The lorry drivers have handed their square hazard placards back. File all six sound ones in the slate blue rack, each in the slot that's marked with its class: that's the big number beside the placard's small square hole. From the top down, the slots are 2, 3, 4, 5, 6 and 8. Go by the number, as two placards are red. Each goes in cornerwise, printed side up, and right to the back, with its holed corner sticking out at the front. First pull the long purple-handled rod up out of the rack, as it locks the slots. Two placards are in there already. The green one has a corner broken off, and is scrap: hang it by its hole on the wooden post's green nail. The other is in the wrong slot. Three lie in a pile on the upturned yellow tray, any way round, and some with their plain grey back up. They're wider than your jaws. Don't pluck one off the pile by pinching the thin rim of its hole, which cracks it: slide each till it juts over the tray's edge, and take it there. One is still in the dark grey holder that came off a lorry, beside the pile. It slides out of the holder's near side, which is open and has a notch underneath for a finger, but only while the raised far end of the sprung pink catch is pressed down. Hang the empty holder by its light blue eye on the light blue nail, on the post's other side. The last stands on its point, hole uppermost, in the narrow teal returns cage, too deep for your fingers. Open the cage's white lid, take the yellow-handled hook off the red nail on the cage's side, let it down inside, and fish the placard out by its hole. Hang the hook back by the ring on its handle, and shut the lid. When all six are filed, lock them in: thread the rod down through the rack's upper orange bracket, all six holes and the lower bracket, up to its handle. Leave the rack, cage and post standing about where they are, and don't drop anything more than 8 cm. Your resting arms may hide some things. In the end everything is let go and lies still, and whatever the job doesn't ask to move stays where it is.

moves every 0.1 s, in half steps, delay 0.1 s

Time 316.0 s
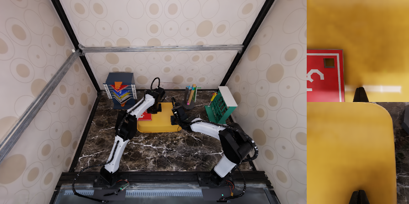C551 R536699377491574567599502511000 L498699388500598519600500501000

R505514488493500496500 L497498497
R505514488493498496500 L497498497
R505514488493498496500 L497498497
R505514488493498496500 L497498497
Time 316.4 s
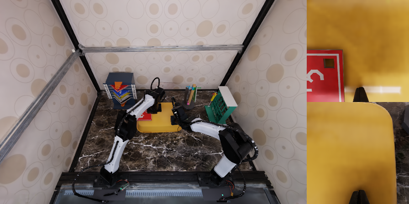C551 R536699377491574567599502511000 L498699388501598520600499501000

R505514488493500498500 L497498497
R505514488493500498500 L497498497
R505514488493500496500 L497498497
R505514488493498496500 L497498497
R505514488493498496500 L497500497
R505514488495498495500
R505514488493500498500 L489500499
R505514488493500498500 L484500500
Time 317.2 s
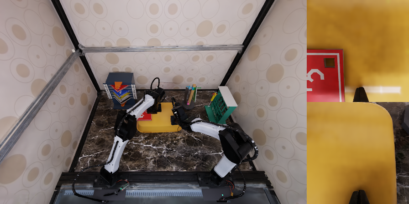C551 R536699377491574567599502511000 L498699387501598520600499501000

R505514488493500496500 L480500501
R505514488493498496500 L474502503
R505514488495498495500 L470502506
R505514488495500495500 L471502508
